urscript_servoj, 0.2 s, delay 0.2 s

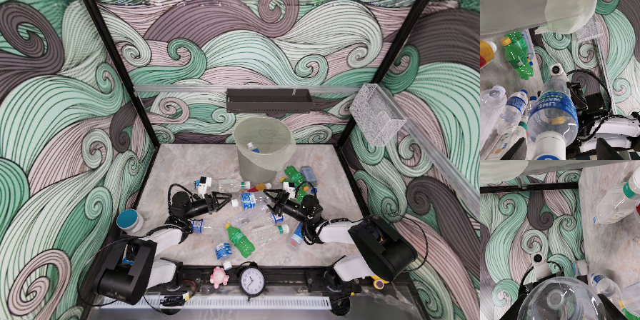R joints 30 85 19 62 -29 91, 282 -51 171, 52 85 -6, -6 -3 -100, 59. L joints -12 73 16 54 55 -71, 256 102 198, 37 -93 -3, -26 -13 96, 59. Camera -129 54 890, 65 0 -76, 0 -100 0
servoj([0.5173, 1.4860, 0.3237, 1.0884, -0.5050, 1.5820]) # right
rq_move(96) # right
servoj([-0.2106, 1.2658, 0.2825, 0.9395, 0.9644, -1.2447]) # left
rq_move(94) # left

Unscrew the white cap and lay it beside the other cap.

servoj([0.5133, 1.4669, 0.3473, 1.0837, -0.5405, 1.5793]) # right
rq_move(205) # right
servoj([-0.1788, 1.3277, 0.2635, 1.0508, 1.1164, -1.0134]) # left
rq_move(92) # left
